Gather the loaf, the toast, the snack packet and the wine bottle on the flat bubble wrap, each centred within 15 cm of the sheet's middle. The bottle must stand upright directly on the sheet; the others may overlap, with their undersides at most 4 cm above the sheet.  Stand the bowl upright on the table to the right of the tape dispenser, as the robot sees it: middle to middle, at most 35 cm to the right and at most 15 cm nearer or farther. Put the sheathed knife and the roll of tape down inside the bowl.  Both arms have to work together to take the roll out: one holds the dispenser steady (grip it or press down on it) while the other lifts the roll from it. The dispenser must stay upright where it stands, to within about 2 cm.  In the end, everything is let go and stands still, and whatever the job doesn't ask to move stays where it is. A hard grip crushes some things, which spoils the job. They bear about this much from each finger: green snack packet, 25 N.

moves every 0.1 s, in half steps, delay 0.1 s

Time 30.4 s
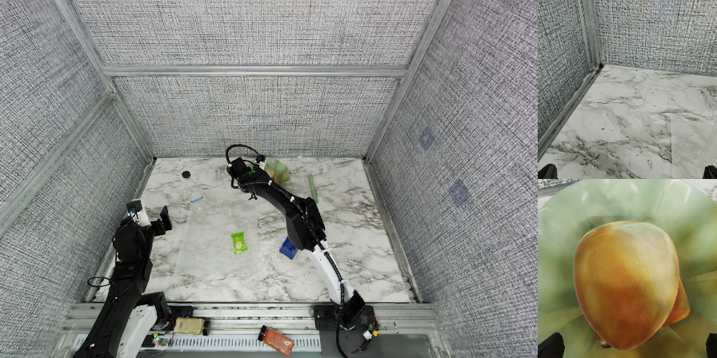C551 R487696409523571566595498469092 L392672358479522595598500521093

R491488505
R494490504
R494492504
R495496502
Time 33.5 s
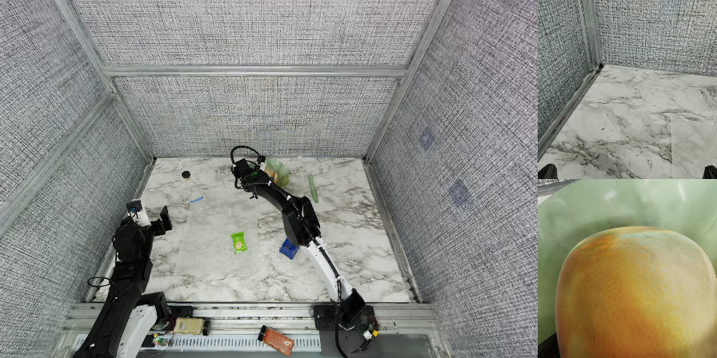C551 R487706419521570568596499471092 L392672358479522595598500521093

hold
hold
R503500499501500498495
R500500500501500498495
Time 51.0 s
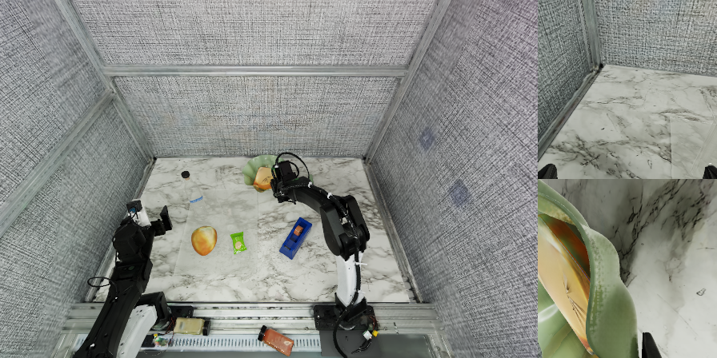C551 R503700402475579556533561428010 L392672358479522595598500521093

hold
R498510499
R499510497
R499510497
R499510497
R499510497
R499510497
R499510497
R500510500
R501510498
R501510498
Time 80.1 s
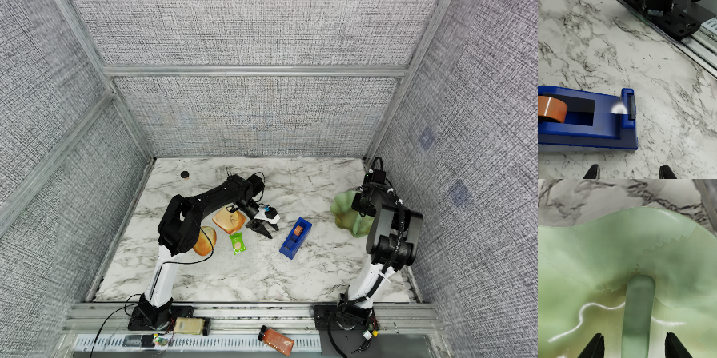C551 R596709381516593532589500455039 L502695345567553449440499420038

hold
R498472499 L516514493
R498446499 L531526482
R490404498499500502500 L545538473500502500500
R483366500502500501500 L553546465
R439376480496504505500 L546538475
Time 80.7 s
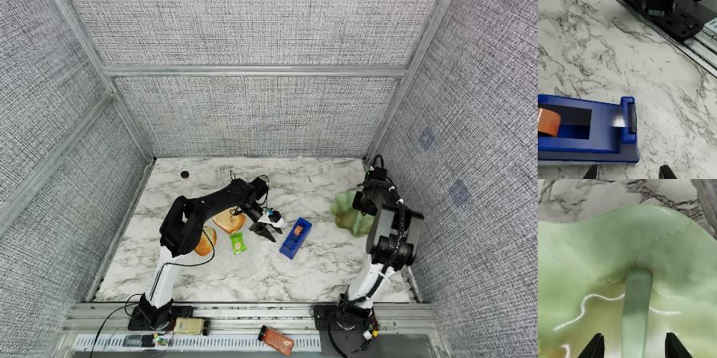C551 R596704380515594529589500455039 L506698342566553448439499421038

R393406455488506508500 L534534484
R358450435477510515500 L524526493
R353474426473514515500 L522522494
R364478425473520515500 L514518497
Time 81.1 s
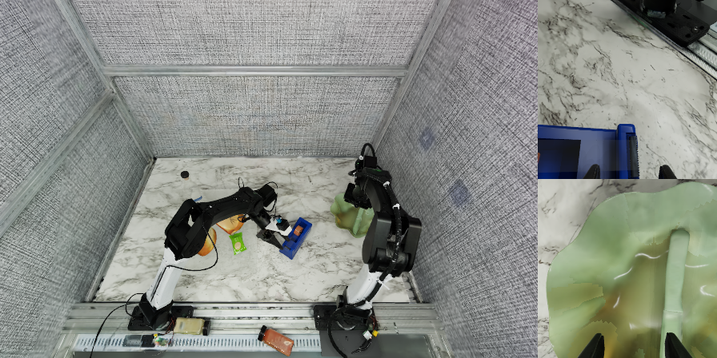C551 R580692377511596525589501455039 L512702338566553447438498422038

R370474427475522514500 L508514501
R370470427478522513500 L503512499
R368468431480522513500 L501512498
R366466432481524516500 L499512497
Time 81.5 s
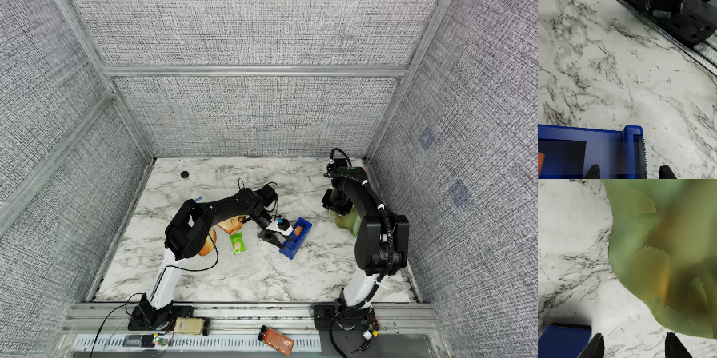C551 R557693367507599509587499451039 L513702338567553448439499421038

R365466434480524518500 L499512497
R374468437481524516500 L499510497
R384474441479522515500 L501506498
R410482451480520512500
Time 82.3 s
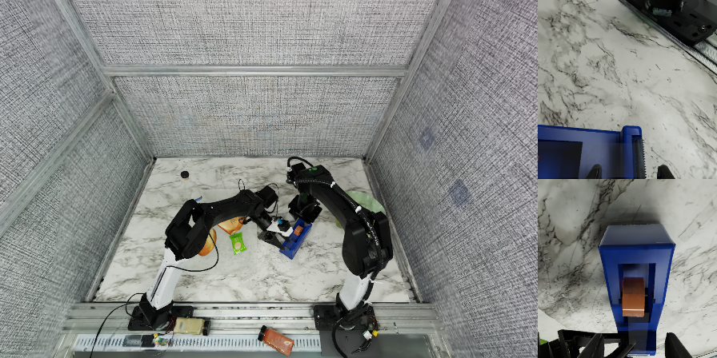C551 R526690354496600495580500440039 L513703337567553448439498421035

R494488489 L499502502502500501490
R493488491 L499502502502500501490
R493488491 L497502501502500501490
R494490493 L498500499502500501490
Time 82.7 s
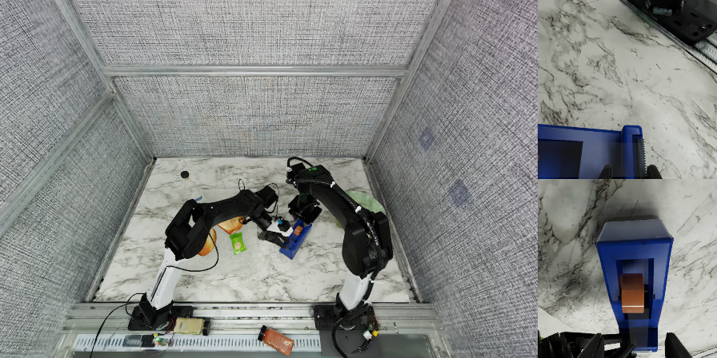C551 R525689354495600494578500438039 L513704337567553448439498421020

R498492495 L501500503502500501491
R500496496 L502498505503500499492
L502498505503500499495
L502498505503500499495
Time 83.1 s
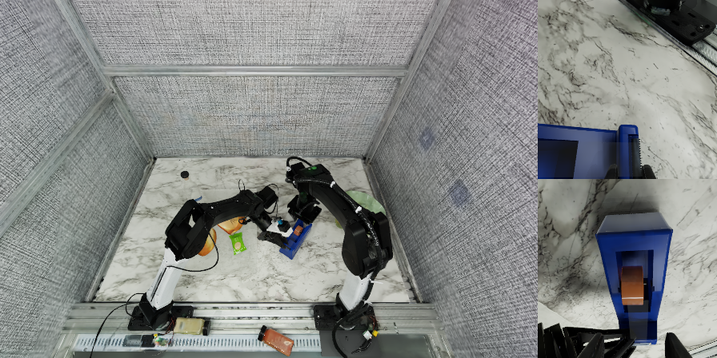C551 R525688353495600492578499438039 L513704337566553447439497421016

L502498505503500499505
L502498505
L502498505
L502498505
L503498503
L503498503
L503498503
L503498503
hold
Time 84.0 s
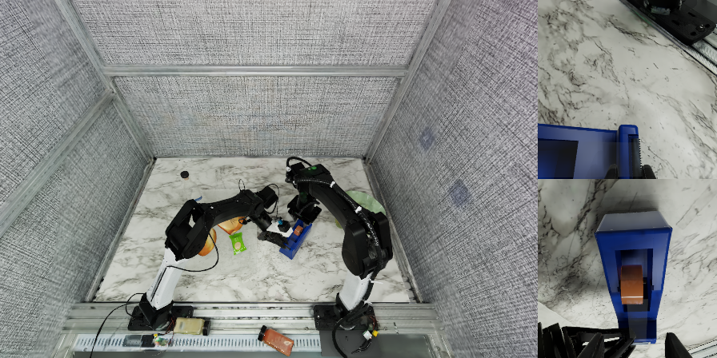C551 R525688353495600492578499438039 L513704337566553447439497421016

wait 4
R499524502
R499546502
R500562500
R501566498
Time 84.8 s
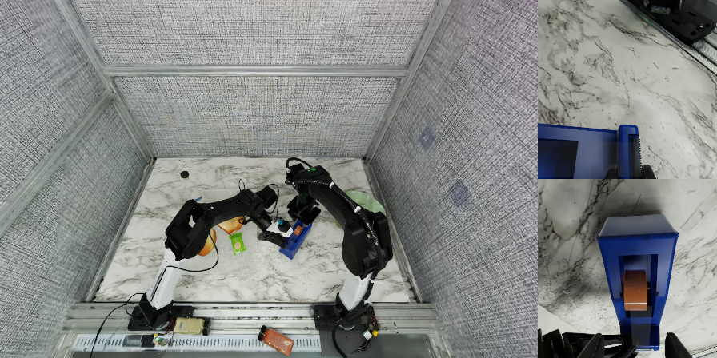C551 R525691353495600493579500438039 L513704337566554447439497421016

R499556502
R499550502
R499538502
R500528500
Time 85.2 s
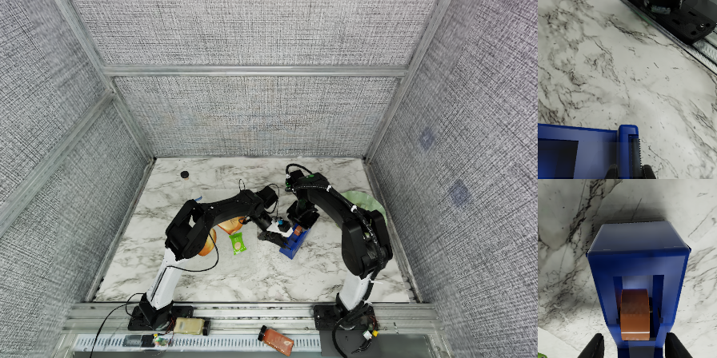C551 R525697353494600494579501438039 L513704337566554447439497421016

R501522496
R503520493
R504520491494500498495
R504516491494500498495
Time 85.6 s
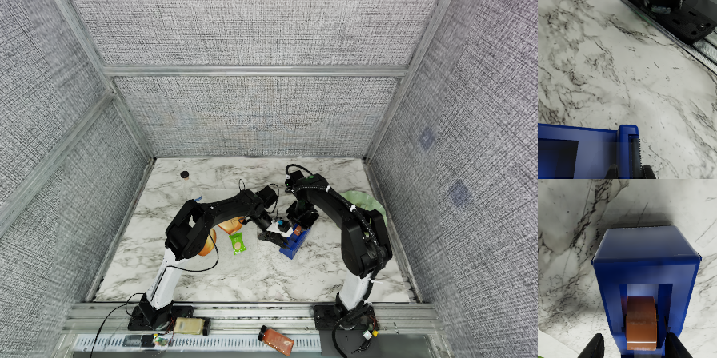C551 R524699354494600495579501438038 L513704337566554448439497421016

R502510494496500499492
R501504496498500499492
R501502498498500499492
R501500498498500499492
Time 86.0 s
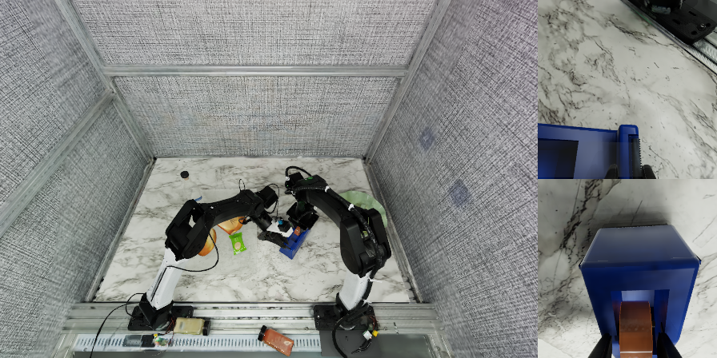C551 R525700353495600493579500438028 L513704337566554448439497421016

R501500498500500500492
R501498498500500500492
R501498498500500500492
R500498500500500500492
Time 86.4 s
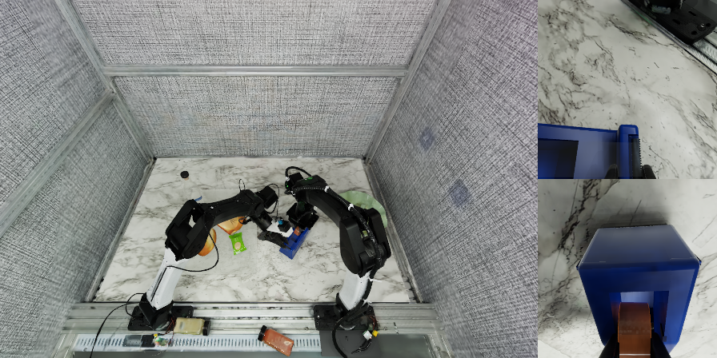C551 R525701353495600493579499438018 L513704337566554448439497421016

R500498500500500500495
R500498500500500500495
R500498500500500500506
hold
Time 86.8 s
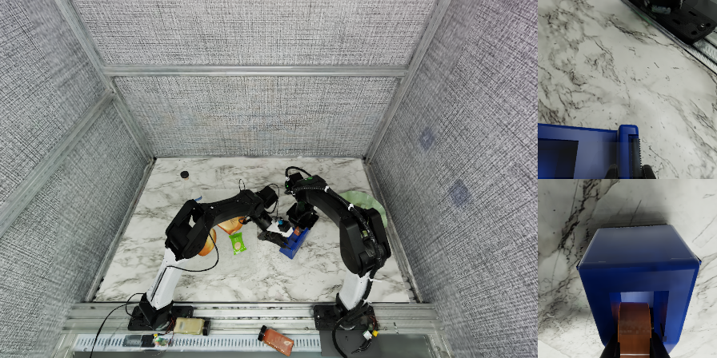C551 R525701353495600493579499438018 L513704337566554448439497421016

R500488500
R500478500
R500468500
R499460504
R499448504
R499438502
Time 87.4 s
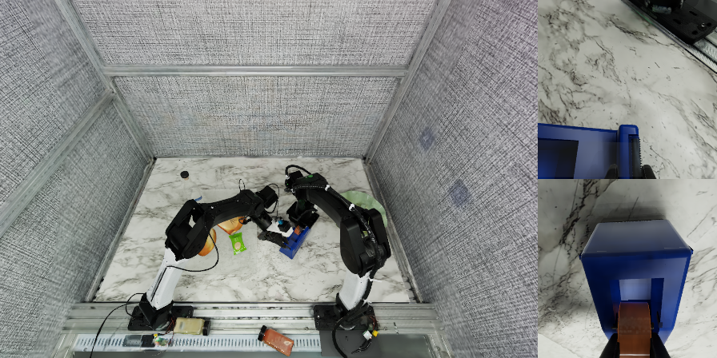C551 R525698353495600492579498438018 L513704337566554448439498421016

R500434500
R501434498
R502452494
R502468494
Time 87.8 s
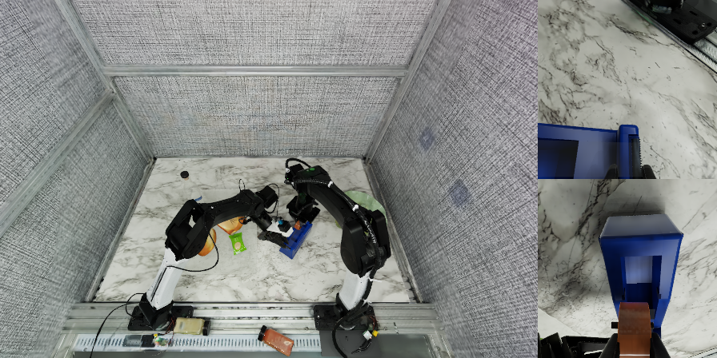C551 R524690354495600492579499438018 L513704337566554448439498421016

R502482494
R501484498
R499484502
R499484504
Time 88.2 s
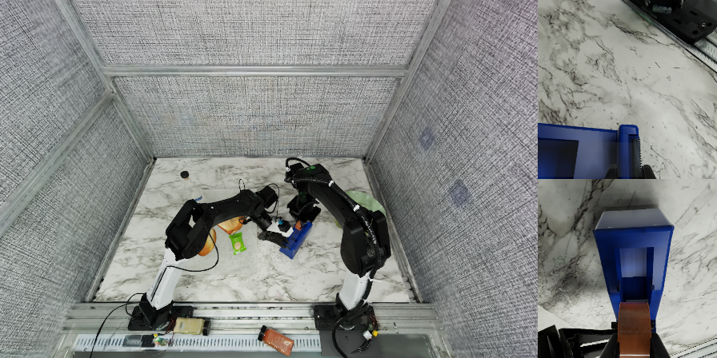C551 R525689352496599490579497438018 L513704337566554448439498421016

R499484504
R499488504
R501490503
R502494501
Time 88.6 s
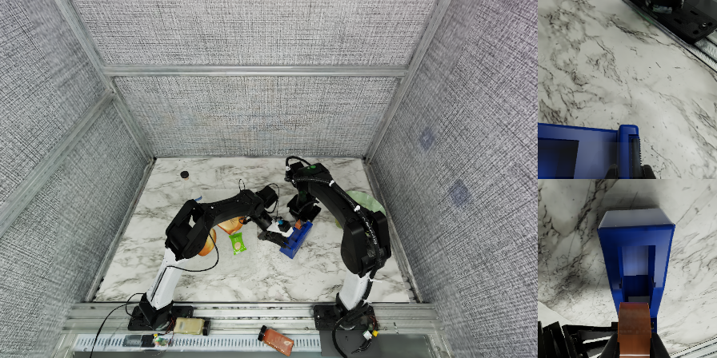C551 R525688353495600491579498438018 L513704338566554448439498421016

R502496501
hold
hold
hold
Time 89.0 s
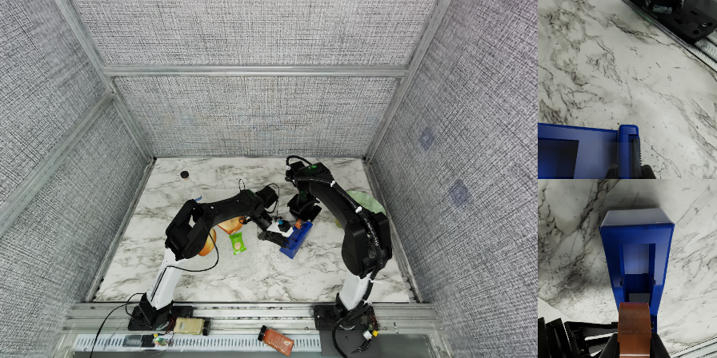C551 R525687353495600492579499438018 L513704338566554448439498421016

hold
R525502512 L499500497500500500523
R551504523 L498500499500500500523
R590506540 L496500494497500503514
R617508551 L487502489491500507500
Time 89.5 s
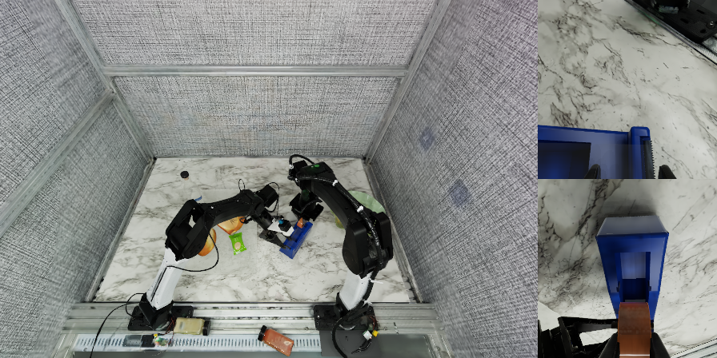C551 R529687355495600493578500437018 L514703339568553450439503421037

R630510558 L486504486491500507500
R633518559496490499500 L488504487491500507500
R633526559493488497500 L474490500493500506500
R635528556493486497500 L458476518494500504500
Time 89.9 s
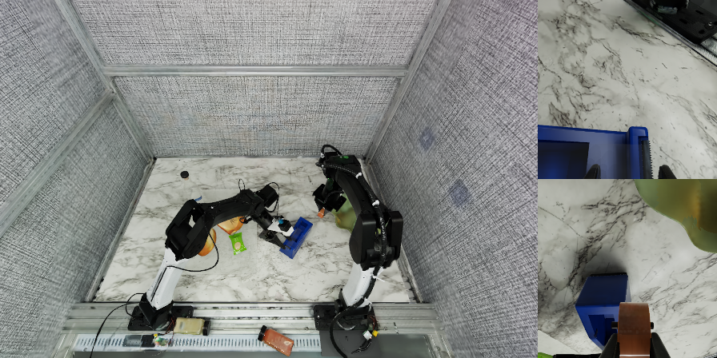C551 R550685364493600496575503434018 L514703338567554449439501421037

R633530555495486496500 L447456531
R632530552499486497500 L440442543
R609550541494486498500 L436430537
R586568532489488500500 L437420529
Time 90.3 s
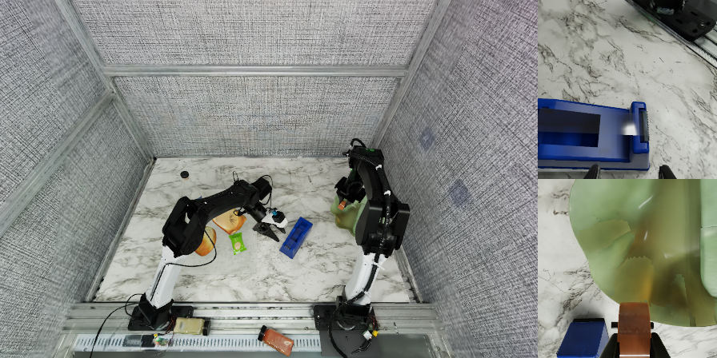C551 R572687374494600498576503435018 L507697345568554450440501420037

R549592517487488499500 L447428515493504502500
R521604513491490501500 L453442505492504503500
R508594507496492500500 L465472490489504506500
R506586507 L478492485490504504500
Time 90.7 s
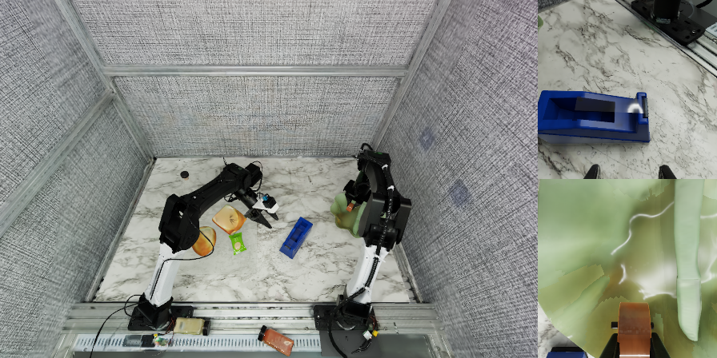C551 R580697376494600494578501437018 L501684351568554451440503420037

R507572509 L488504487491502505500
R506568507 L490504492492502503500
R505556504 L493504495
R504546501 L493504495
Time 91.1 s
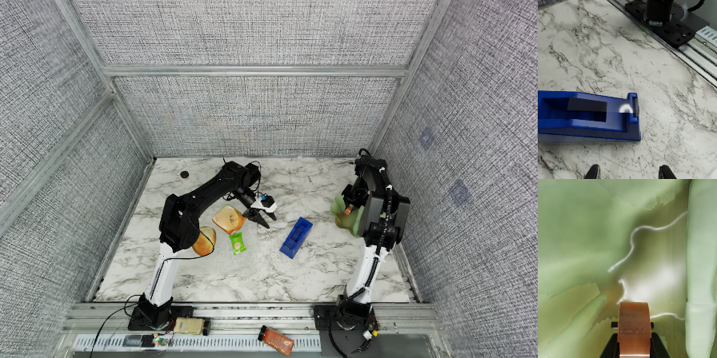C551 R580703377494600495578501438018 L499684349567554449439500421038

R504540500493500502514 L494502498
R503538497493500502514 L496498499
R502538494491500501509
R502532494493498502500
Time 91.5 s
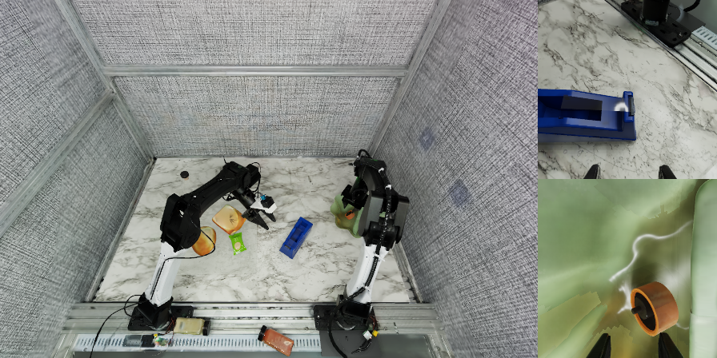C551 R580705378494600495578501438031 L498684349566554447439498421038

R502518494
R503506497
hold
hold
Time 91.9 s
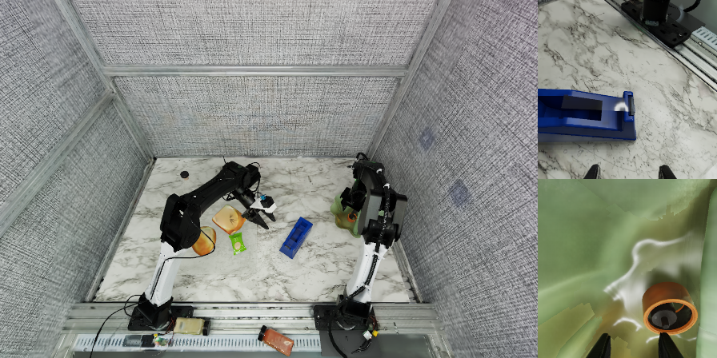C551 R580708377494600493579500439031 L498684349566553447439498421038

hold
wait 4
R498476499
R498452499
R498416495500502500508
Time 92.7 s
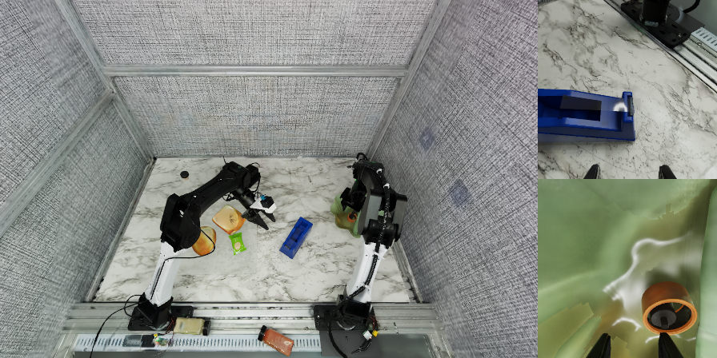C551 R580708377494599492579500439031 L498685349566553447439498421038

R500388494503502499508
R497382481508502497518
R492384467512502496514
R491396462517502496515
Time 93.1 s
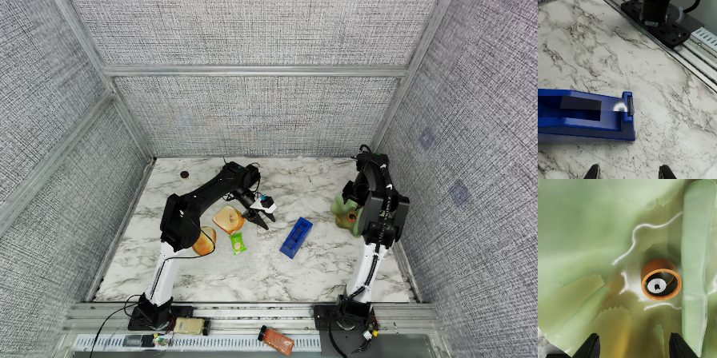C551 R580696377494600493579500439048 L498685349566553447439498421038

R493410469519502497508
R495444479512502498500
R496470490
R498484495
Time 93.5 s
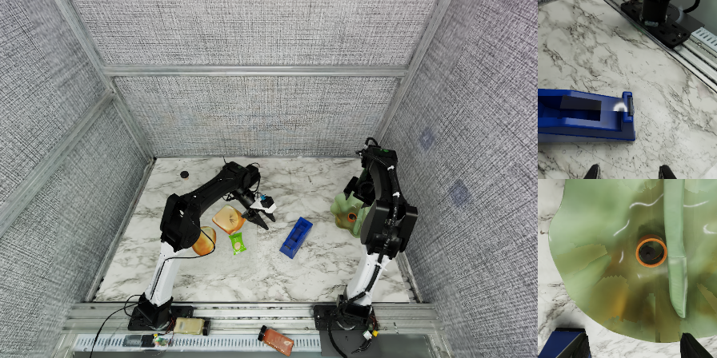C551 R580685373496600501579503439059 L498685349566553447439498421038

R497486497
R499486497
R499486497
R499486497
R498486499
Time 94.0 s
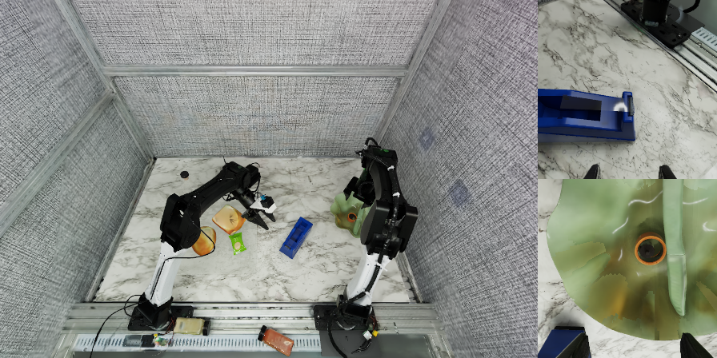C551 R579685373496600500579503439059 L498685349566553447439498421038

R498488499
R500488500
R499492502
hold
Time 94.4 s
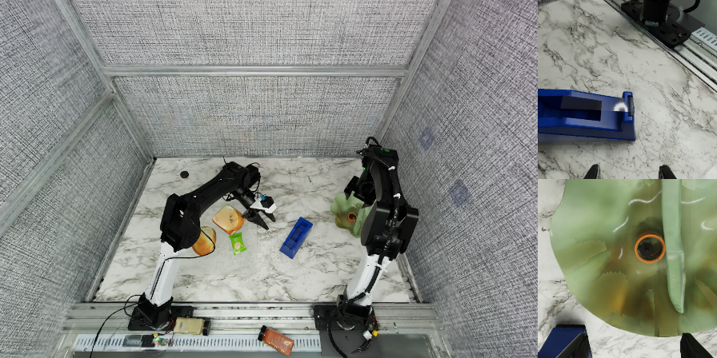C551 R579683373496600501579504439059 L498685349566553447439498421038

hold
hold
hold
hold
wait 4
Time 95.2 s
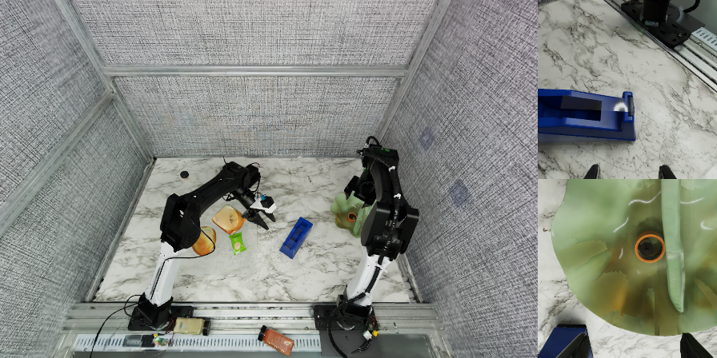C551 R579683373497600502579504439059 L498685349566553447439498421038

hold
hold
hold
hold
